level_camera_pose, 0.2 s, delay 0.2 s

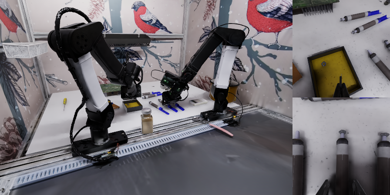R 120 370 849, -31 78 54, 88 2 48, 36. L -72 308 791, 5 64 77, 100 -9 0, 3. Camera 390, 0 37 93, 100 0 0
R530593462469578554588502548036 L482577448505564577600491500003

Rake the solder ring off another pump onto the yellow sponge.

R531594462471579554588500548037 L482577448505564577600491500000
